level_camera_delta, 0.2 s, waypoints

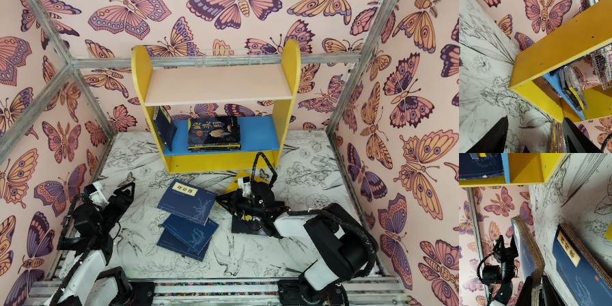R -49 752 405, -89 26 37, 23 96 -12, 11. L -367 716 428, 23 17 96, 57 -82 1, 59. Camera 882, -1 77 64, 100 1 0

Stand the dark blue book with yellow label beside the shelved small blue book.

R505472515499497498489 L496503500498496497501
